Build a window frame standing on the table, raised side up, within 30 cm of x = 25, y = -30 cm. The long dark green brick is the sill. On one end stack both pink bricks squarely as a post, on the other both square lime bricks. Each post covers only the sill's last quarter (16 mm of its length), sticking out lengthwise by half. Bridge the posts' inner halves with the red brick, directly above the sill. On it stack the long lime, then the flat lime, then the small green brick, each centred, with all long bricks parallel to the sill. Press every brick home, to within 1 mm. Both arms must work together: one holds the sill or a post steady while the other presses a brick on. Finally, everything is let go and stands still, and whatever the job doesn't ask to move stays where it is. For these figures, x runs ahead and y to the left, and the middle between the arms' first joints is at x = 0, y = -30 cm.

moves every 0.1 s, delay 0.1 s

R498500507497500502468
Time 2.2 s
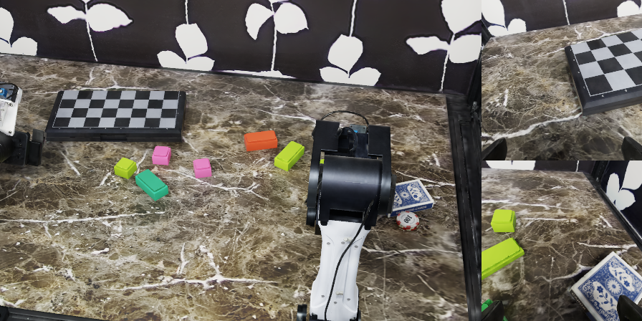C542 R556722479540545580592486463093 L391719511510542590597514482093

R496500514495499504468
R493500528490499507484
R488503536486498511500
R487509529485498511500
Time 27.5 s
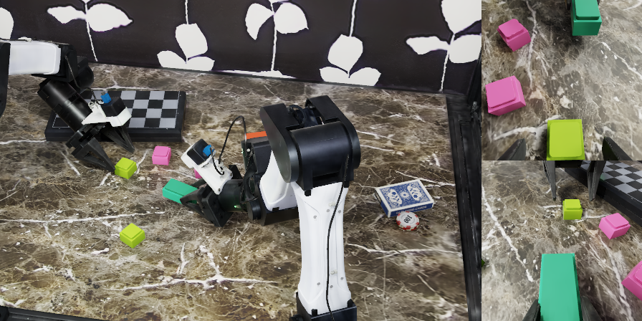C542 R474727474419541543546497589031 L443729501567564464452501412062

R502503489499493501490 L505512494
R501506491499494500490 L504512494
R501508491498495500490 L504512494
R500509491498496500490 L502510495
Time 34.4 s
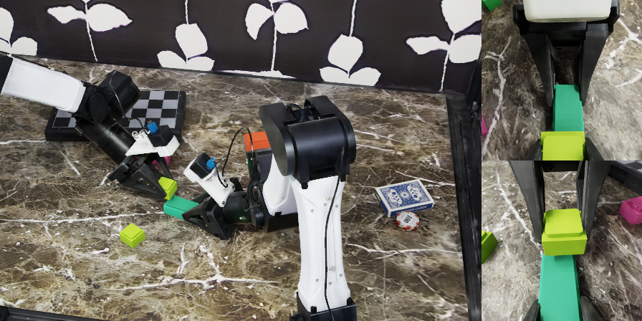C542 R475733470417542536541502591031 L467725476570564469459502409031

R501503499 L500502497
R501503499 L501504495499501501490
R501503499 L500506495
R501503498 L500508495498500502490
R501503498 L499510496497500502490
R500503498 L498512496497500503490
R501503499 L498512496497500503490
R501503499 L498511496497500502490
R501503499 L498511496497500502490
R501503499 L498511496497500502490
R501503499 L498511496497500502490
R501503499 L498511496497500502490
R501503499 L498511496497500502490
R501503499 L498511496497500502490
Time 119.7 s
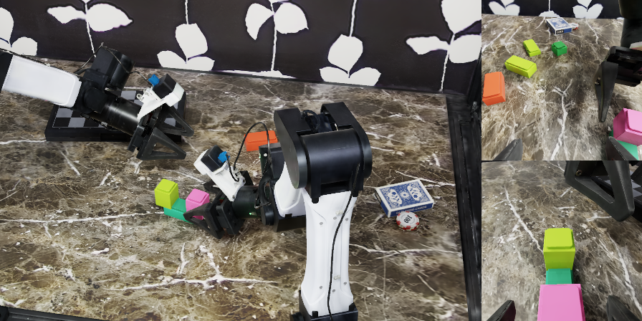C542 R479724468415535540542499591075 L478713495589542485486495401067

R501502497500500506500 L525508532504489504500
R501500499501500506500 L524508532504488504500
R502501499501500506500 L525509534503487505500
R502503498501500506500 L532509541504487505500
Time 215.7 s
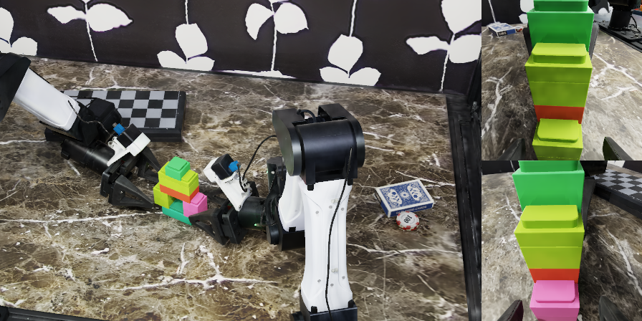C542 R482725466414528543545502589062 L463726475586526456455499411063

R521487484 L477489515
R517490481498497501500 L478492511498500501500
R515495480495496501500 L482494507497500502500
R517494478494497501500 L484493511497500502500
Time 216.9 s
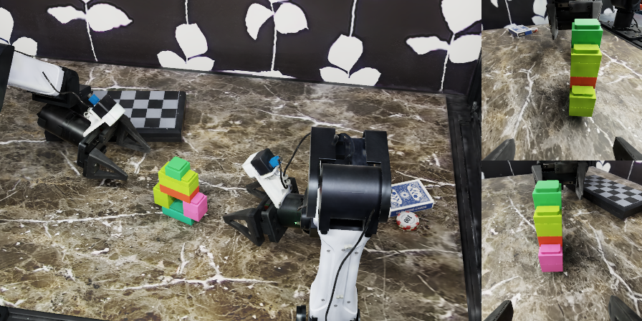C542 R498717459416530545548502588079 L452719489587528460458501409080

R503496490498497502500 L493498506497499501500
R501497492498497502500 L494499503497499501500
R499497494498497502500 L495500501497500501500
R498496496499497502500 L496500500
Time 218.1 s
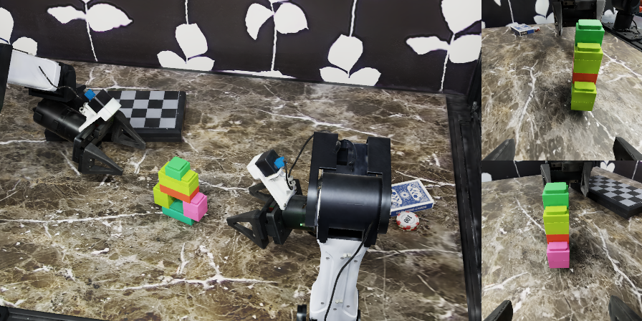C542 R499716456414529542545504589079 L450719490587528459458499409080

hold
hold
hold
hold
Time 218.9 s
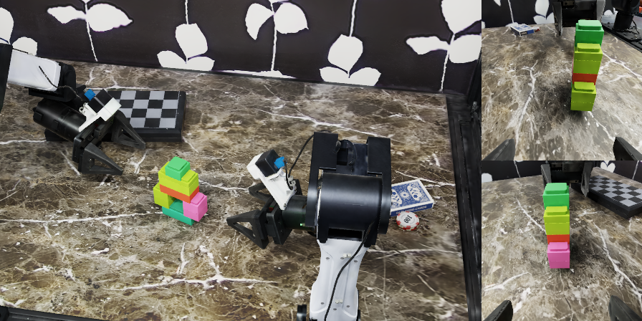C542 R499716456414529542545504589079 L450718490587528459458499409080

hold
hold
hold
hold
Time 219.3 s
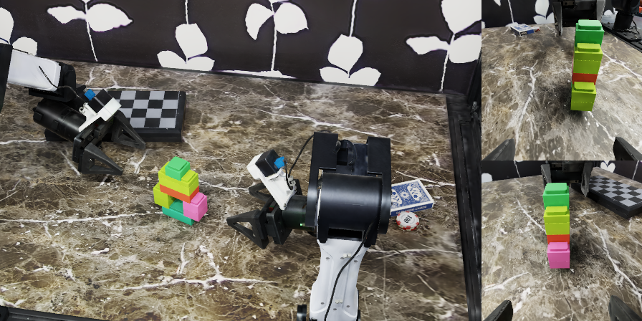C542 R499716456414529542545504589079 L450719490587528459458499409080

done
